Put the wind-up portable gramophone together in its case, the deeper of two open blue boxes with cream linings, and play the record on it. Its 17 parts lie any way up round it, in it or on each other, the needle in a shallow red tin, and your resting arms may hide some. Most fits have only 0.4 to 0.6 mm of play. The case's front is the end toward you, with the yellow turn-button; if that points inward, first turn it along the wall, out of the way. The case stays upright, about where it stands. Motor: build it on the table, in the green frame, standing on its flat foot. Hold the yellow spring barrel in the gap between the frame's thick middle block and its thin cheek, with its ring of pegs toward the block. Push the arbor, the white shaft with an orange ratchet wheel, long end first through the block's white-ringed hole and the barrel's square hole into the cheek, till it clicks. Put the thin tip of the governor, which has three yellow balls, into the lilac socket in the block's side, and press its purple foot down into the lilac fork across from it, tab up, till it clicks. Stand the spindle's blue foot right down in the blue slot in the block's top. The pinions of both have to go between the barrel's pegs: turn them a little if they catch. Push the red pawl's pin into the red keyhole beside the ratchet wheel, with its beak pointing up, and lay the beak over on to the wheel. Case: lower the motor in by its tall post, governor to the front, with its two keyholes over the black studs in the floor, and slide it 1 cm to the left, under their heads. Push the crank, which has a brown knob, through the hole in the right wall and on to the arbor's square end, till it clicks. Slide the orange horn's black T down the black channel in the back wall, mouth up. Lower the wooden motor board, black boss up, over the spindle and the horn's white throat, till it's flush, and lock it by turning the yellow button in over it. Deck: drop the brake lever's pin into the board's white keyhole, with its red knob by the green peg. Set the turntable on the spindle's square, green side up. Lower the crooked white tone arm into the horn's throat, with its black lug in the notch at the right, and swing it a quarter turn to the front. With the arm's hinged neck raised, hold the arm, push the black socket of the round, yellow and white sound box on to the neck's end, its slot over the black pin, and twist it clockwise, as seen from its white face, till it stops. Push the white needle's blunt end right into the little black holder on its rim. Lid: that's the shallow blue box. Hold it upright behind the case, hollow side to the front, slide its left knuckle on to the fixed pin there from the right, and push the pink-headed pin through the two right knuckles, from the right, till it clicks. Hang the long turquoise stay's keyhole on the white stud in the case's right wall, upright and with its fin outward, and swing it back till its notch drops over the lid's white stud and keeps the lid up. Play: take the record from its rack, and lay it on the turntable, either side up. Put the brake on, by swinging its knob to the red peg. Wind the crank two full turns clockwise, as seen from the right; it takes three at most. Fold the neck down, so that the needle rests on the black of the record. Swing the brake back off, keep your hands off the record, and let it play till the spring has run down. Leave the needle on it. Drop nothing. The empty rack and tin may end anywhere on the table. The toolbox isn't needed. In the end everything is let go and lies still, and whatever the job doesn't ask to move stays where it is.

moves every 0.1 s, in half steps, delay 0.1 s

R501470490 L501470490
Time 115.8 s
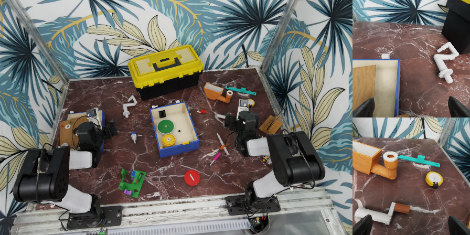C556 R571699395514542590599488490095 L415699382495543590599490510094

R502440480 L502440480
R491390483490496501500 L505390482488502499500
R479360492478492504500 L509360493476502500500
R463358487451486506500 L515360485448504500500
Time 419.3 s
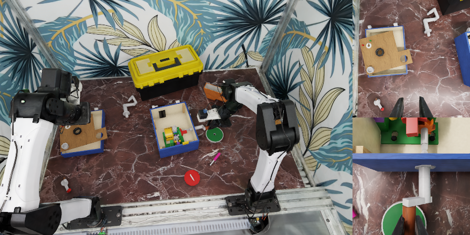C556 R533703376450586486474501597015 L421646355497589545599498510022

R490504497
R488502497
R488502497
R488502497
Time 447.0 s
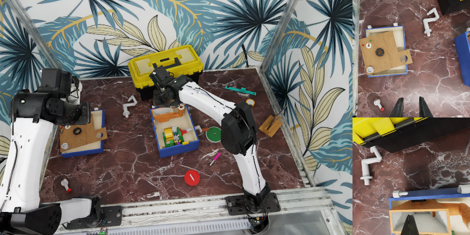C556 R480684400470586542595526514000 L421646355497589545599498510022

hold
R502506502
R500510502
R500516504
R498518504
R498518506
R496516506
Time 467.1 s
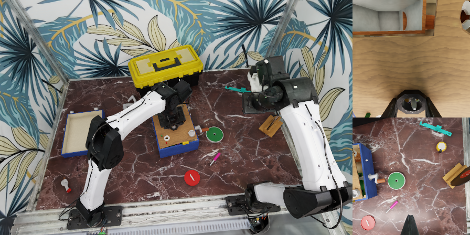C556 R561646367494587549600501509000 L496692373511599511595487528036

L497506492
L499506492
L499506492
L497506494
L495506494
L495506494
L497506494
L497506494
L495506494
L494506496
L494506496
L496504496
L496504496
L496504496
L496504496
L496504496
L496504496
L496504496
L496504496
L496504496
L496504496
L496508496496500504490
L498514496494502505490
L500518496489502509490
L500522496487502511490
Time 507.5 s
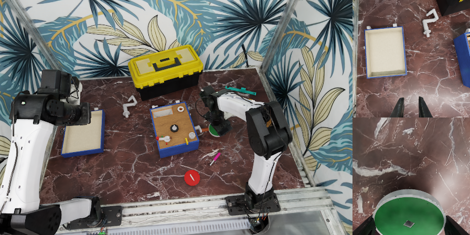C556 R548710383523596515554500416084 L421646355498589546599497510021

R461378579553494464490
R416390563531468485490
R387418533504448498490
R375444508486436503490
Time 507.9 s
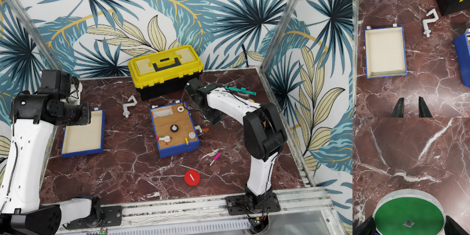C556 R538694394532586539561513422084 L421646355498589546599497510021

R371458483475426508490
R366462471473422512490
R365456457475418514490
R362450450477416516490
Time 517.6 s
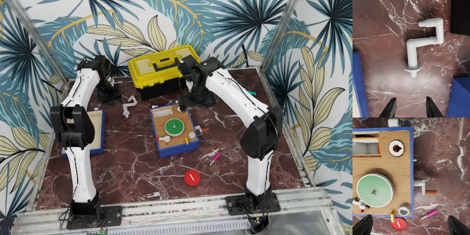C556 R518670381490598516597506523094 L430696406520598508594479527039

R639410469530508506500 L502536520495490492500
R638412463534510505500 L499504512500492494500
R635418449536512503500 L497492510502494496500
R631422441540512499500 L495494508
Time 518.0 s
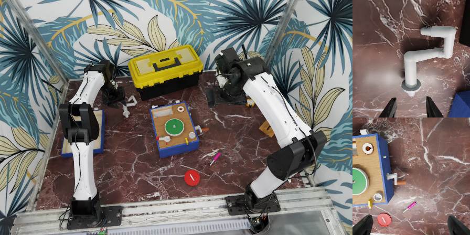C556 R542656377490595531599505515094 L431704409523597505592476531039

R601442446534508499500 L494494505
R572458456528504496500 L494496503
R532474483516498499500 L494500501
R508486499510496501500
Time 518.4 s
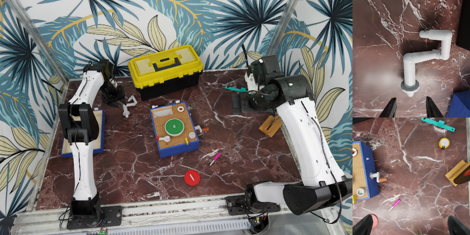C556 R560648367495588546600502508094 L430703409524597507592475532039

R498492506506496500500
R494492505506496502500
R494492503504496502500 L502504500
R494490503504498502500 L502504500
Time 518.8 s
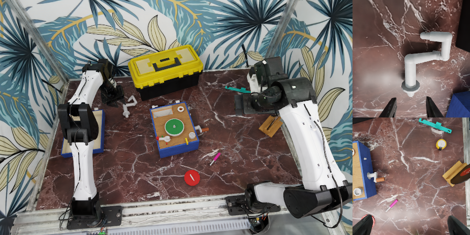C556 R561647367495588547600501508094 L430703410524597507591475532039

R494490503 L500504498
R496490504 L500502496
R496492504 L500502496
R496492502
R496492502 L500502496
R498494502 L500502496
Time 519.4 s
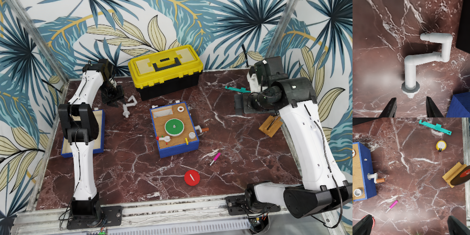C556 R561647367495587548600501509094 L430703410524597507591475532039

hold
hold
L500502496
hold
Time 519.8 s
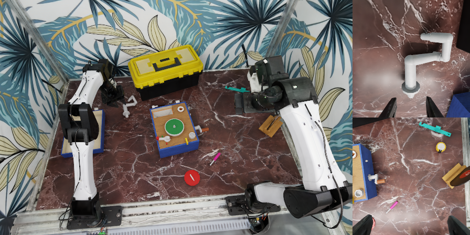C556 R561646367495587549600501509094 L430703410524597507591475532039

hold
hold
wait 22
L504520502
L508536503500500498500
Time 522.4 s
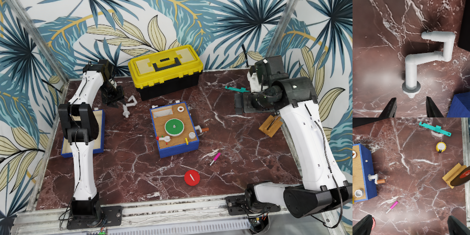C556 R561646368495587549600501509094 L430704410524597506591475533039

L509546507
L509528513
L508522519506500497500
L509524517506500497500
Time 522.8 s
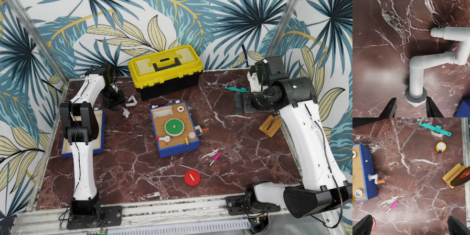C556 R561646368495587549600501509094 L430710408524597504591476533039

L511528513
L511530509
L509520511
L511518511
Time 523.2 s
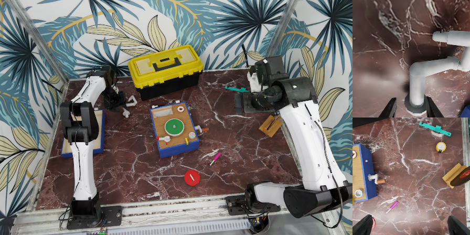C556 R561646368495587549600501509094 L430713409525597505591475533039

L513522509
L513528507
L513528507
L512524505
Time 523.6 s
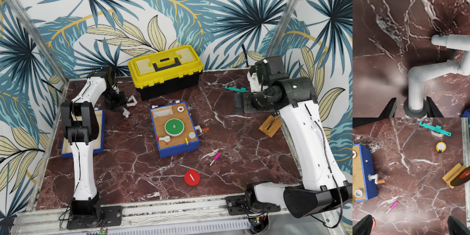C556 R561646368495587549600501509094 L431714410525597507591474533039

L510524503
L510522503
L510520503
L510520503
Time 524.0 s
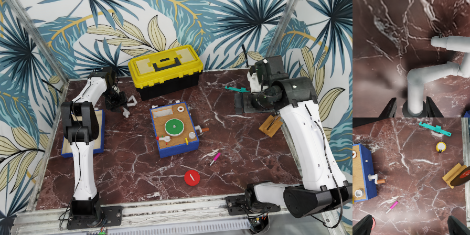C556 R561646368495587549600501509094 L431714410525597507591474533039

L510520503
L508518503
L506518500
L502514500
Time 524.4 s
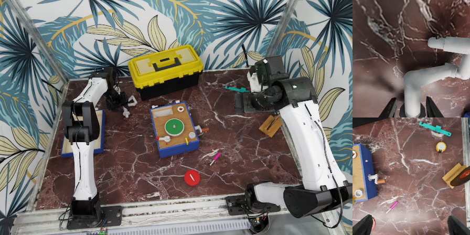C556 R561646368495587549600501509094 L432716410525596507591474533039

L500504502
L500496504
L500494502
L500494502
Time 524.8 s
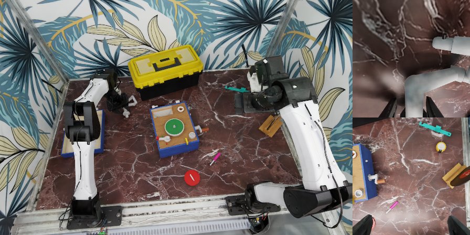C556 R561646368495587549600501509094 L432717410526596506591474533039

L500494502
L500494502
L500494502
L500494502
L500494502
L500494502
L500494502
L500496502
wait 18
L500498500500500500480
L500498500500500500480
L500498500500500500489
hold
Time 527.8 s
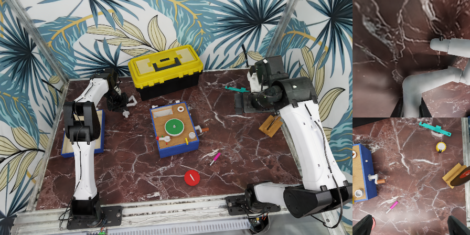C556 R561646368495587549600501509094 L432717410526596506591474533020

hold
hold
L498500500500500500481
L500500500500500500481
L500500500500500500482
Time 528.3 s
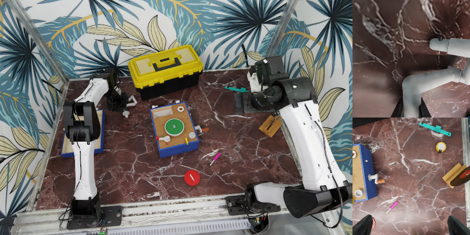C556 R561646368495587549600501509094 L432717410526596506591474533019

L500500500500500500482
L500500500500500500482
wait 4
L500484500
L498466500
L509440467500496500490
L518424431498490500490
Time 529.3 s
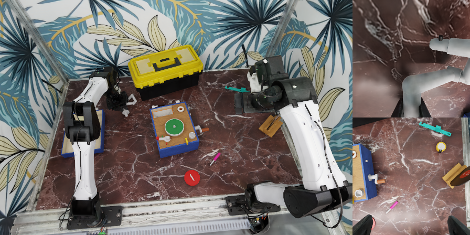C556 R561646368495587549600501509094 L432714411526596507591473533019

L526428378498486502490
L532432360504482502490
L525462350506480502490
L518488355508478503490
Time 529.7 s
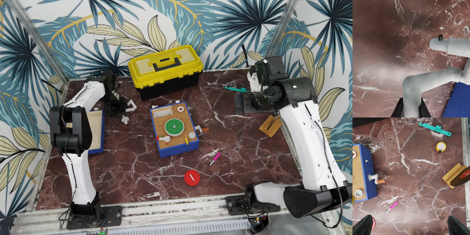C556 R561646368495587549600501509094 L437704390526597505589475538019

L508518360508476501490
L501534362508476501490
L497546365508478501490
L495552369510478501490
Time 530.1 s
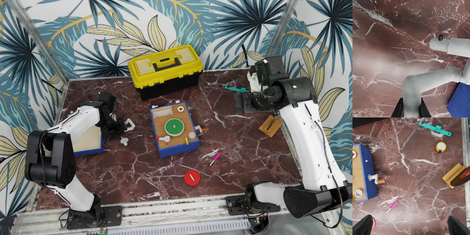C556 R561646368495587549600501509094 L439705362525597507585474547019

L494548401508482501490
L494542431508486503490
L494526475508490503490
L495518494506494502490
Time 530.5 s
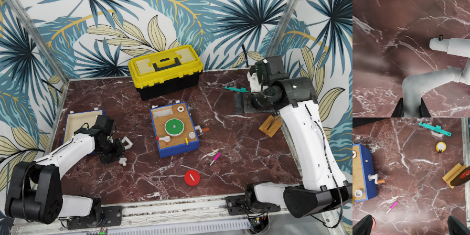C556 R561646368495587549600501509094 L439711344525596512581473552019

L494510503
L494510501
L494512496
L494512496
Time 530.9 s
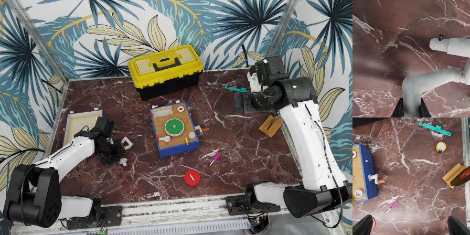C556 R561646368495587549600501509094 L439711344525596514580471553019

L495510494
L496506496
L496504498
hold
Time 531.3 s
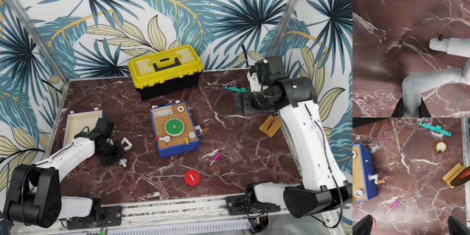C556 R561646368495587549600501509094 L438712344524596514580472553019

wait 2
L500506498
L500512498
L500518500498498502490
L500520500
L500518502
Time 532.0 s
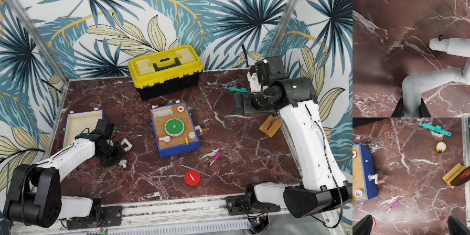C556 R561646368495587549600501509094 L438713344523596515580473554019

L502520500
L502520500
L502520500
L502520500
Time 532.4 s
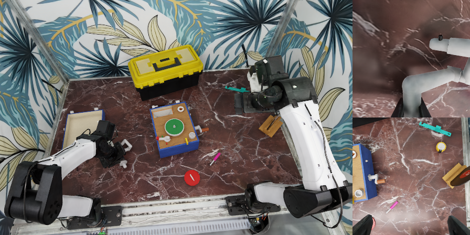C556 R561646368495587549600501509094 L438716344522596515580473554019

L504516500
L502510500
L500500500500500500490
hold
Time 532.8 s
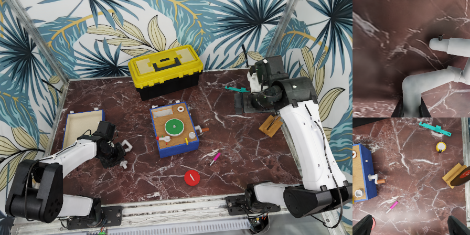C556 R561646368495587549600501509094 L438717344522596515580473554019

hold
hold
L500500500500500500514
L500500500500500500509
L500500500500500500507
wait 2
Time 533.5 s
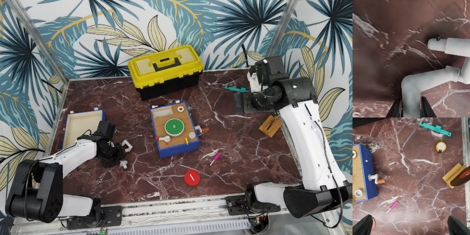C556 R561646368495587549600501509094 L438717344523596515580473554027

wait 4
L496488496
L495474494
L491452493492500501500
L488432497486500503500
L491436511465500505512
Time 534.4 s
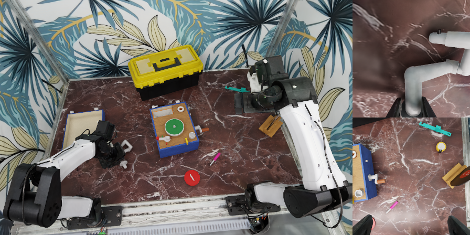C556 R561646368495587549600501509094 L437713343522597513580474555027

L491454513445500509512
L494480505425500512507
L491490493417500513500
L489488485414500515500
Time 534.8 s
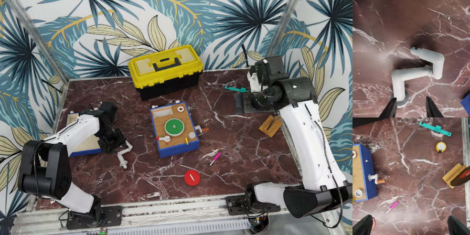C556 R561646368495587549600501509094 L438706352519598493580489559039

L489482483414500515500
L488484475427500514500
L489484465437500511500
L488480457453500508500
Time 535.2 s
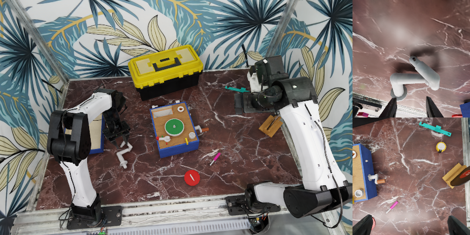C556 R561646368495587549600501509094 L438707356513591462580513558039

L491480463467500505500
L491484467478500504500
L492488473482500504500
L494490479484500503500
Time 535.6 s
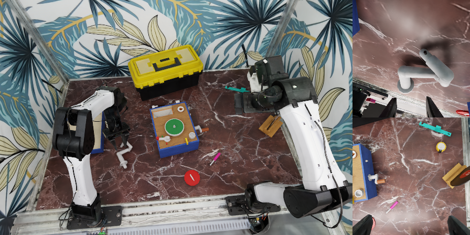C556 R561646368495587549600501509094 L437706354511587452580521556039

L496492482486498503500
L495494486488498503500
L497498490492498501500
L497498494
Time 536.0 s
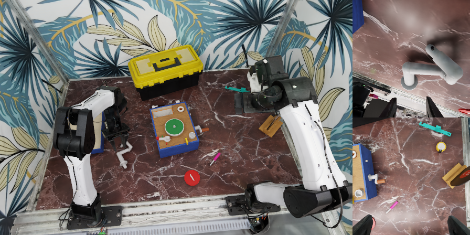C556 R561646368495587549600501509094 L437705352510585448580524555039

hold
hold
hold
hold
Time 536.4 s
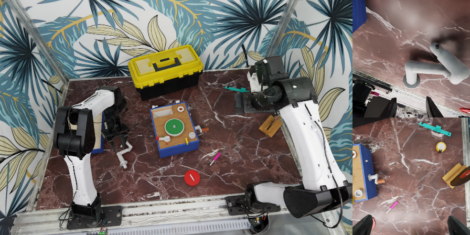C556 R561646368495587549600501509094 L436705351510584447580525555039

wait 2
L503520490
L504534480498500500500
L504544474
L505534484
